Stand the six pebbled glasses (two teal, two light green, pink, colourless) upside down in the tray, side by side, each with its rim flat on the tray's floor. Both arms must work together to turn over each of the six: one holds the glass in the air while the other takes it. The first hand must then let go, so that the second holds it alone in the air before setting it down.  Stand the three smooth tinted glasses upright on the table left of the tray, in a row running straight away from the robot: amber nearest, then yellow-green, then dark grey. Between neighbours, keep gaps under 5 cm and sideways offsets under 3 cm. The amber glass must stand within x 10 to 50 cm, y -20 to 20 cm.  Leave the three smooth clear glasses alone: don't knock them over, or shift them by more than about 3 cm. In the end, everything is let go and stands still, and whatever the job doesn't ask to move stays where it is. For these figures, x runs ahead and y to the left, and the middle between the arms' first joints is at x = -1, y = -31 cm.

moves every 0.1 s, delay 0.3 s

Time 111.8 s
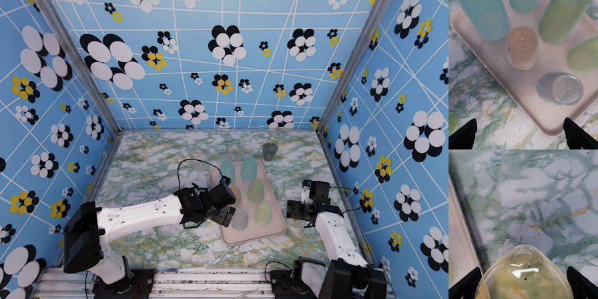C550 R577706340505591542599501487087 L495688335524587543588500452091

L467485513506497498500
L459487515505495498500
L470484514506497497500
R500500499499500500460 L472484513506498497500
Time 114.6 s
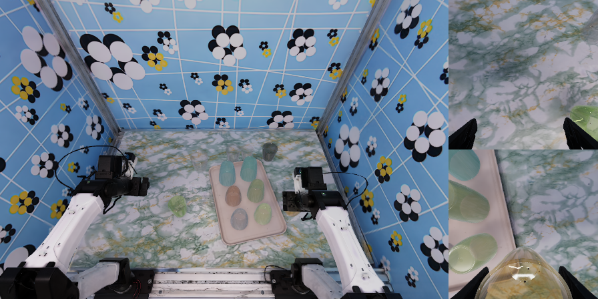C550 R565685339500591542600500500071 L414680356503583556600501494091

R472483491500497500490 L475472525512502500500
R465482492501495500490 L470473526512500501500
R465484494501497501490 L476474523511501501500
R465488495501498501490 L484475521511503502500
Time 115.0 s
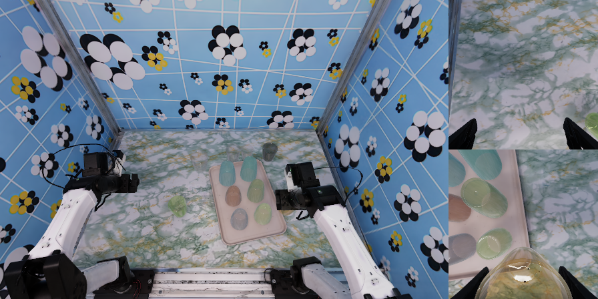C550 R556678338497591542600500508071 L404680359501583556600500499091

R463492495501498501490 L489474520511503502500
R475493498 L492476518511503502500
R475492499503501501490 L495477516510503502500
R471490500504500501490 L497477515510503502500
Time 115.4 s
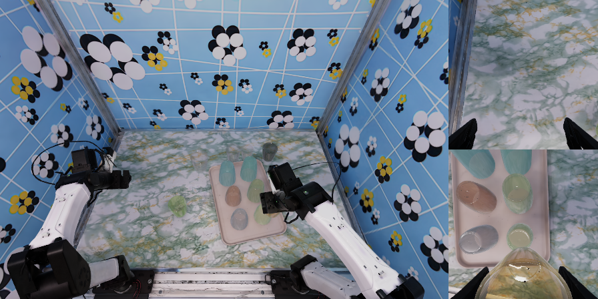C550 R542676335492591540598501518071 L396679362499582557600499503091

R460489499504497501490 L498477515510503502500
R470490501503499502490 L498477515510503502500
R471490503504500502490 L498477515510503502500
R468489503504499503490 L498480513509503502500
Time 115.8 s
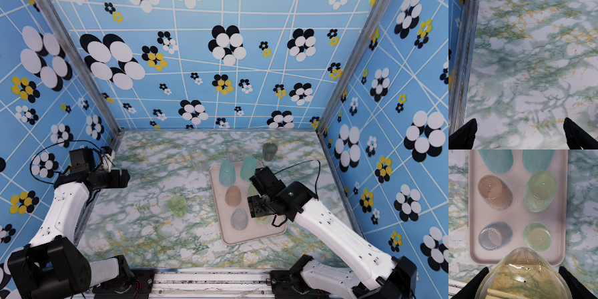C550 R532676332491592538597500524071 L395678362499582558600499502091

R458488501504496503490 L499487508506502501500
R467489503504498503490 L500493504503501501500
R468489503505498503490 L500496501
R465489502505498503490 L500497500
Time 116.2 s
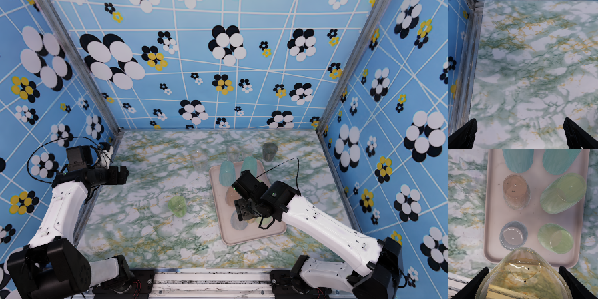C550 R521676330490592537596499529071 L394674366500578563600500500091

R457489501504496503490
R466489503504497503490
R467489504504497504490
R465489502504497503490
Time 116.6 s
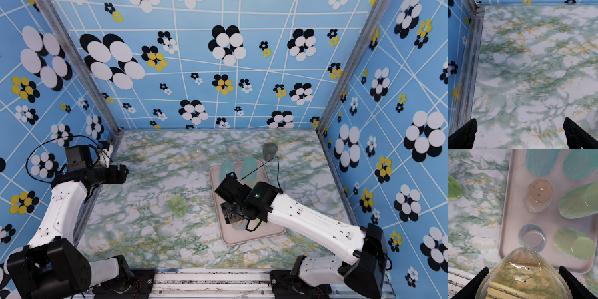C550 R510676328487592537594499535071 L394673367500577564600501500091

R455489501504495503490
R464490502503497503490
R466491502503497503490
R465490501503496503490
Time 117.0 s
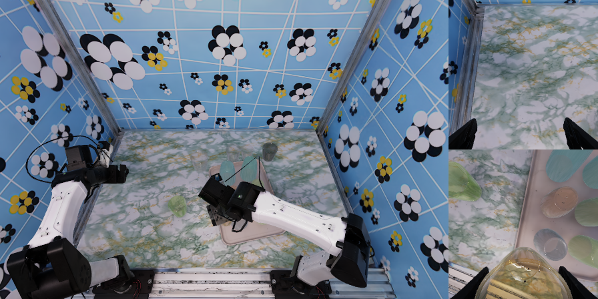C550 R498676327485592536591499540071 L394673367500577564600501500091

R456489499503494503490
R467491499503496502490
R468495500503496502490
R467499499503495502490
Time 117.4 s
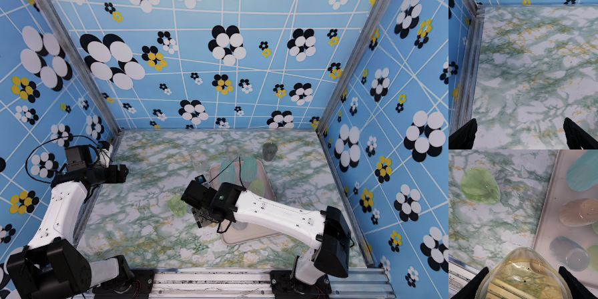C550 R486676326482592535589500546071 L394673366500576565600501500091

R460500499503494502490
R458508499503493502490
R460513500503492503490
R462516500503492503490
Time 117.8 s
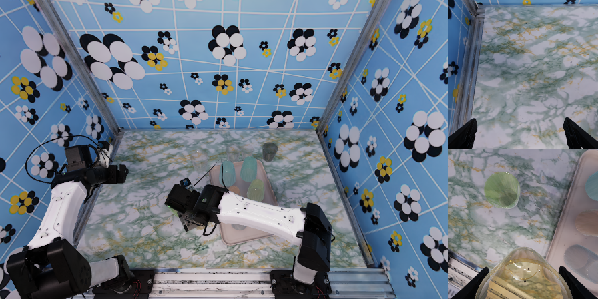C550 R476677324480592534586500551071 L394673366500576565600501500091

R462520500502491503490
R461521500502490504490
R461522499502490505490
R465522499502491505490
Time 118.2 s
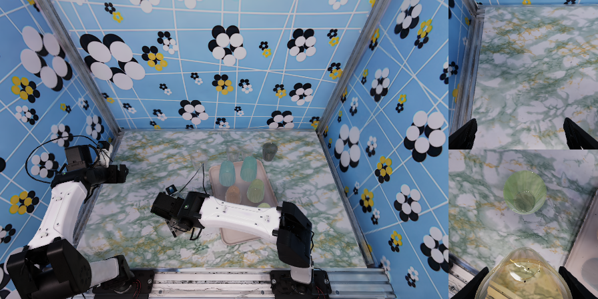C550 R465685323479592533583498556071 L394673366500576565600501500091

R469520499502492505490
R474517500502494505490
R480512501502495505490
R486512501501496504490
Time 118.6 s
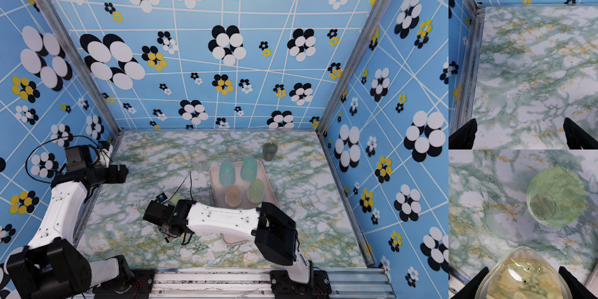C550 R457695322477592532578498562071 L394673366499576565600501500091

R491512500501496503490
R493513500501497502490
R494512500
R494510500
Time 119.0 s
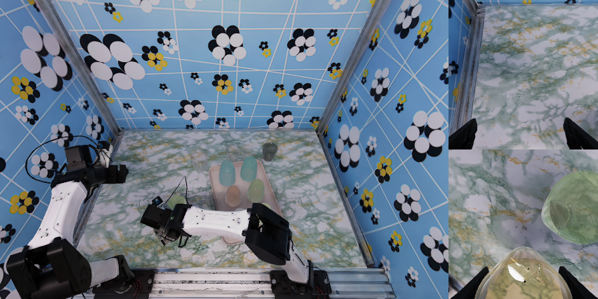C550 R452700322473591532576500565071 L394673366499576564600501500091

R494507500
R495507500
R496508500
R497507500
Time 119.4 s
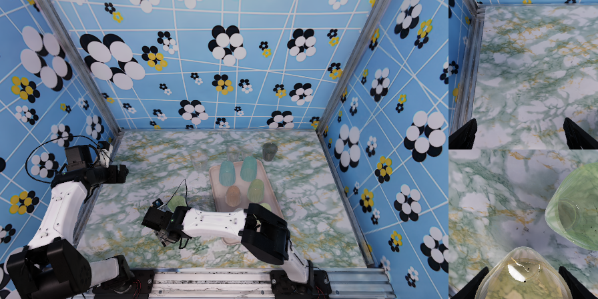C550 R451704322473591532576500565071 L394673366499576564600501500091

R497506500
R496503500
R497501500
R498502500
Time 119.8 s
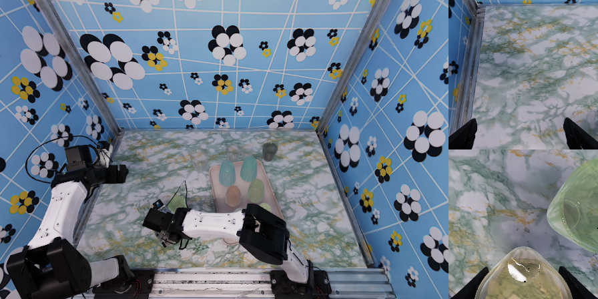C550 R451706322473591532576500565071 L394673366499576564600501500091

R498502500
R498502500
hold
hold
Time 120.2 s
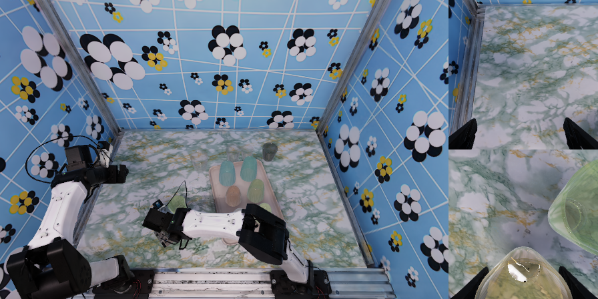C550 R451706322472590532576500566071 L394673366499576564600501500091

hold
hold
hold
R501502499499500499521
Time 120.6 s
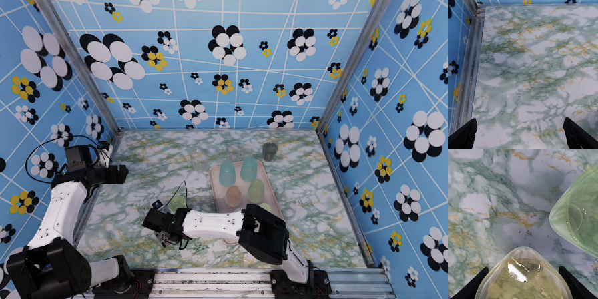C550 R450706322471590532575500567071 L394673366499576564600501500091

R501502499499500499521
R501501499499500499519
hold
R501496501
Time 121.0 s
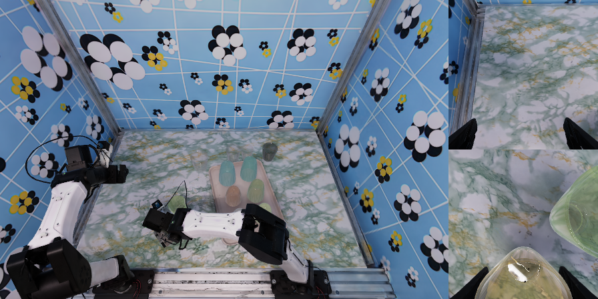C550 R450706322471590532574500567081 L394673366499576564600501500091

R501496501
R501496501
R501496501
R501491500
R501486500
R504475500
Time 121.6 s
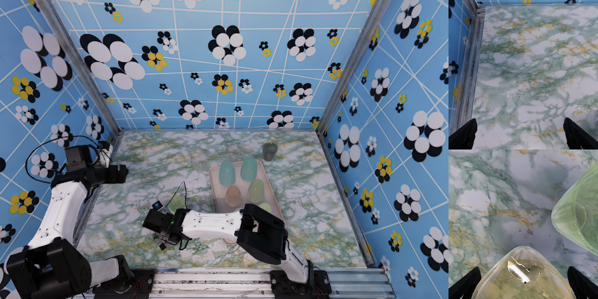C550 R450708322472591531574500567091 L394673366499576564600501500091

R506463500
R514451508502503504500
R522442516503504505500
R528446524503506505500
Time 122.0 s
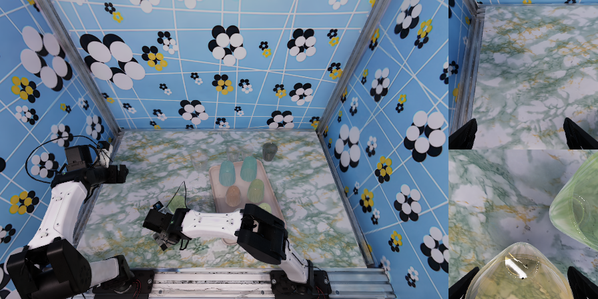C550 R452707321475592530574499567091 L394673366499576564600501500091

R534457530503507503500
R537469531502507501500
R528483520502504499500
R528484519502504499500
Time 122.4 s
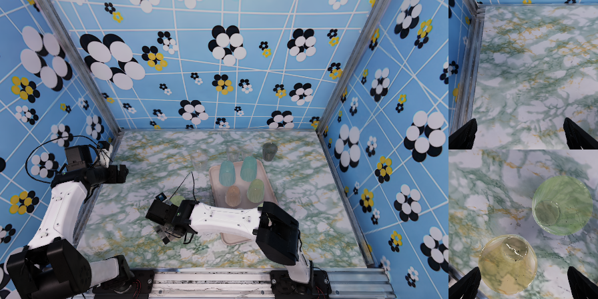C550 R457693325472590532576501564091 L394673366499576564600501500091

R529481521502504500500
R535477525502505500500
R528478522502505501500
R528479521502504501500
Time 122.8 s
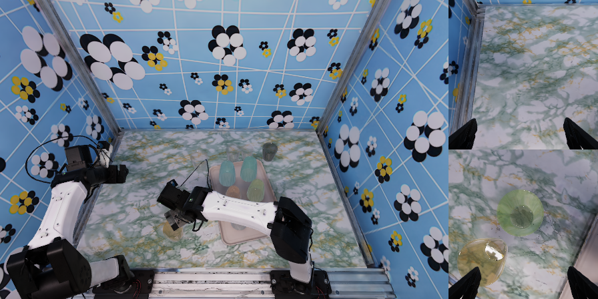C550 R465688332474590535580500560091 L394673366499576564600501500091

R529481520502504501500
R534480523502504501500
R527482519502504501500
R528484520502504501500
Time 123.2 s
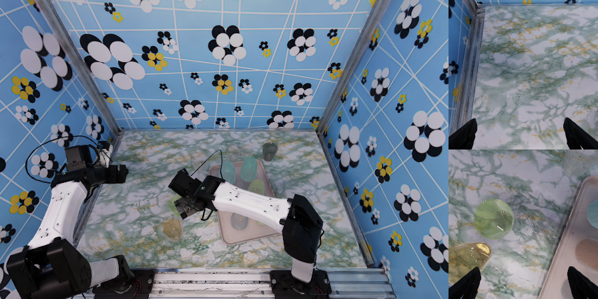C550 R473682340476589538584500555091 L394673366499576564600501500091

R529488521502503501500
R534488525502504501500
R528488520502504501500
R526489520503503502500
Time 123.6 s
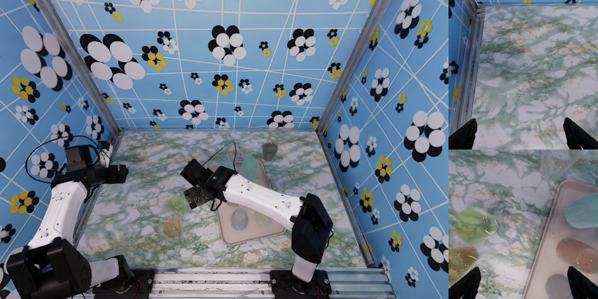C550 R482679347478589540586499550091 L394673366499576564600501500091

R528493521503503501500
R533494526503504502500
R526492524503504502500
R523491524504503503500
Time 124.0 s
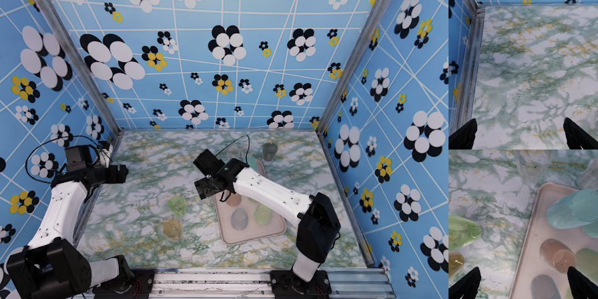C550 R491677354480589542589498546091 L394673366499576564600501500091

R524490525505502504500
R528490529505503504500
R524490525505503504500
R522489525505503503500
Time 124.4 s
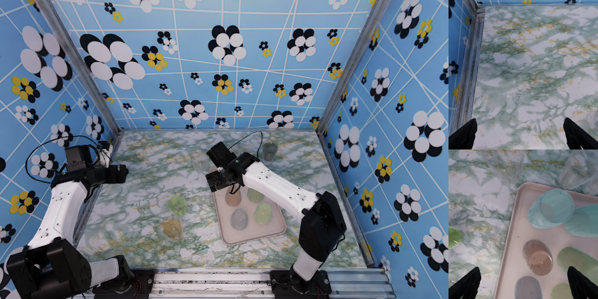C550 R500678361484589542591497541091 L394673366499576564600501500091

R523490526505503503500
R528490530506504503500
R523490527506503503500
R522491528506503503500
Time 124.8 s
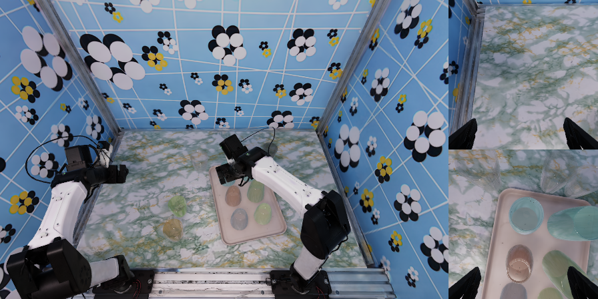C550 R510678368485589544593498536091 L394673366499576564600501500091

R523492529505502503500
R527492534505503503500
R521493530505503503500
R520492531506503503500
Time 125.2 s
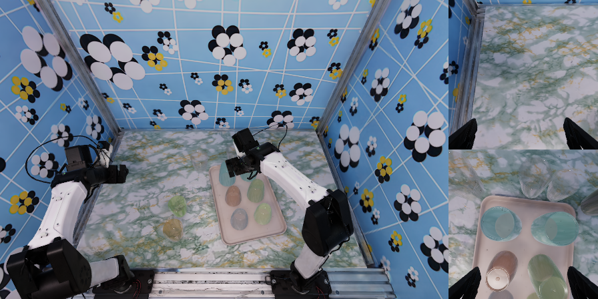C550 R519677375487588546595498531091 L394673366499576564600501500091

R521492532506503503500
R526491538506503503500
R522492533506503502500
R522492532506503502500
